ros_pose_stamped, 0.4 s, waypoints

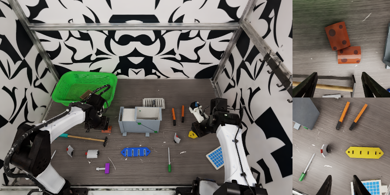R 261 -307 175, 38 17 -91, 42 -91 0, 32. L 328 186 67, 21 -2 -98, -7 -100 1, 72. Camera -108 -57 884, 62 -1 -79, -1 -100 1
right_pose: {position: {x: 0.2605, y: -0.3073, z: 0.1747}, orientation: {x: -0.954, y: -0.210, z: -0.207, w: 0.046}}
right_gripper: {position: 0.0319}
left_pose: {position: {x: 0.3277, y: 0.1861, z: 0.0668}, orientation: {x: 0.994, y: -0.036, z: 0.107, w: 0.006}}
left_gripper: {position: 0.0716}

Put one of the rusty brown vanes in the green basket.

right_pose: {position: {x: 0.2605, y: -0.3072, z: 0.1748}, orientation: {x: -0.954, y: -0.211, z: -0.207, w: 0.046}}
left_pose: {position: {x: 0.3336, y: 0.1677, z: 0.0608}, orientation: {x: 0.992, y: -0.023, z: 0.123, w: 0.006}}
left_gripper: {position: 0.0718}
